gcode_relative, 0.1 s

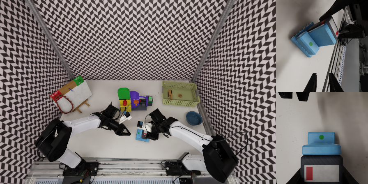R 194 -100 73, 11 46 -88, 98 -21 1, 54. L 185 23 92, -25 -79 -57, -61 -33 72, 20. Camera -111 -40 878, 63 0 -78, -1 -100 0

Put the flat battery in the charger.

T1 G91 G1 X0.8 Y0.6 Z1.2 A0.3 B-0.1 C0.0 S49.2
T2 G91 G1 X0.0 Y0.0 Z0.0 A0.0 B0.0 C0.0 S20.0
